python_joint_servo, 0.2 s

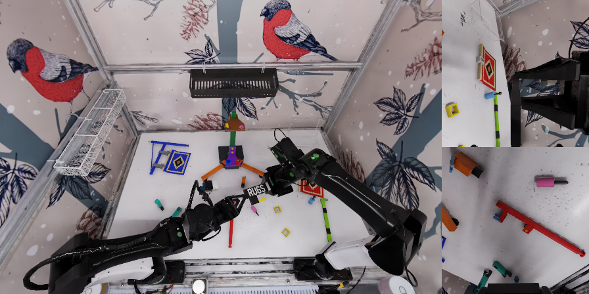R joints 34 80 77 -67 -11 103, 238 -105 212, 18 37 -91, -90 -32 -31, 32. L joints -66 58 26 21 -14 -71, 181 0 231, 62 -77 -18, -18 -36 92, 45. Camera -126 65 876, 65 -1 -76, -2 -100 -1
right.servo_j([0.601, 1.398, 1.349, -1.163, -0.196, 1.803])
right.gripper.move(0.032)
left.servo_j([-1.150, 1.007, 0.449, 0.366, -0.250, -1.246])
left.gripper.move(0.045)

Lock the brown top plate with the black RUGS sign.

right.gripper.move(0.000)
left.servo_j([-1.117, 1.119, 0.479, 0.460, -0.218, -1.240])
left.gripper.move(0.046)
